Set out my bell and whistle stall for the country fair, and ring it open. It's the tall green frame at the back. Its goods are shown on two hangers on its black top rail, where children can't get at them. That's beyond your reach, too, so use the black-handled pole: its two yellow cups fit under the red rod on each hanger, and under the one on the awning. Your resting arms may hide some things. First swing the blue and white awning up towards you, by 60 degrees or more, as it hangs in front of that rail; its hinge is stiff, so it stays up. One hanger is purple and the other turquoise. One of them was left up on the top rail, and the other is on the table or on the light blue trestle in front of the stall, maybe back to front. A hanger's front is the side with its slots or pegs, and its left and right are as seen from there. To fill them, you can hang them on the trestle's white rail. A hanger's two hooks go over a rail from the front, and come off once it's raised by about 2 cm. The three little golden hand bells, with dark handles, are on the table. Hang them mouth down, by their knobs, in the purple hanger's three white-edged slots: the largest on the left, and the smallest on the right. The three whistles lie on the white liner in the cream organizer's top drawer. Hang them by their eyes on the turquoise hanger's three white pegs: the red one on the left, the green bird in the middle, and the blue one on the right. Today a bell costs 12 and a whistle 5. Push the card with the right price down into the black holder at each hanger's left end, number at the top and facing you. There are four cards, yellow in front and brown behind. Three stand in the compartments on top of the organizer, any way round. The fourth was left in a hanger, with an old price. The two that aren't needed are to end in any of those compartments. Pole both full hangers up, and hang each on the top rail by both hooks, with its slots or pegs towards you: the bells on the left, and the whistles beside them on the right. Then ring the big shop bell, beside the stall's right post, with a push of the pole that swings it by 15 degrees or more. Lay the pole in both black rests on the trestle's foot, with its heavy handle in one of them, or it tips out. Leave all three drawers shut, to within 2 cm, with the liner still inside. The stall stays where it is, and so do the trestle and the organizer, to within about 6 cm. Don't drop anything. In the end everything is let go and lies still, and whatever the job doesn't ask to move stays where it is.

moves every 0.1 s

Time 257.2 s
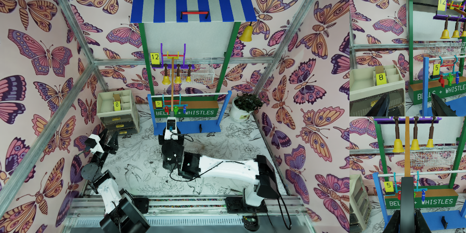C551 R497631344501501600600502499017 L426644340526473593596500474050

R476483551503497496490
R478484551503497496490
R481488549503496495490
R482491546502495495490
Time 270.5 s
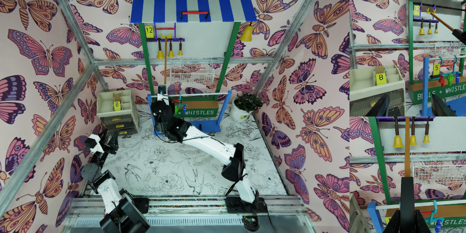C551 R489621378502504600600501498017 L426644340526473593596500474050

R504495499
hold
R499503501
R499503501
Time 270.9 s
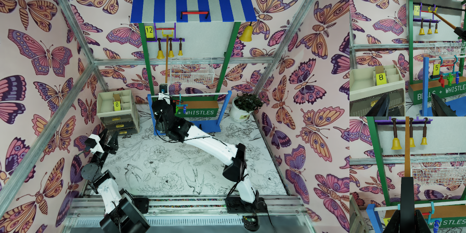C551 R490620378502504600600501498017 L426644340526473593596500474050

R499502501
R499502501
R499502501
R499502501
R499502501
R499502501
R499502501
R499502501
R499502501
R499502501
R499502501
R499502501
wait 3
R500501491500500502490
R502501481501501503490
R498506469500501503490
R496502458500501506490
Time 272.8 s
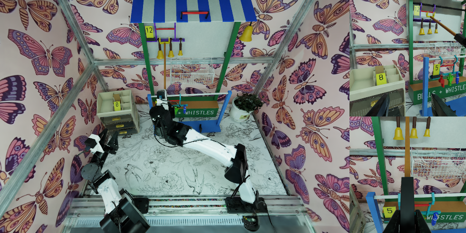C551 R488627373502507600600496499017 L426644340526473593596500474050

R493504447500500508490
R492512442499499508490
R496520441499499506490
R499524442499499506490
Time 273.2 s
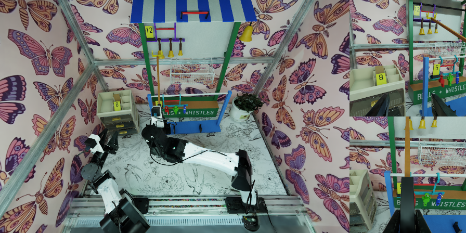C551 R482635354496509599600496505017 L426644340526473593596500474050

R505526446499499506490
R510524449499499507490
R515523452499499508490
R518523454499499509490
